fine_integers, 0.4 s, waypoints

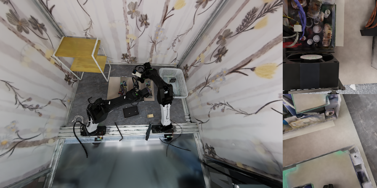R 487 -70 73, 16 60 -78, 96 -27 -1, 0. L 282 -89 62, 31 -16 -94, 4 -98 17, 5. Camera -5 -37 856, 38 -9 -92, -2 -100 8
48723,-6971,7347,-20991,-15928,-7224,0,28200,-8871,6180,29365,928,4571,496

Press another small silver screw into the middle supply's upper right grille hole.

47569,-7909,4756,-21386,-15801,-6102,0,30185,-8527,6658,29284,1198,5545,104
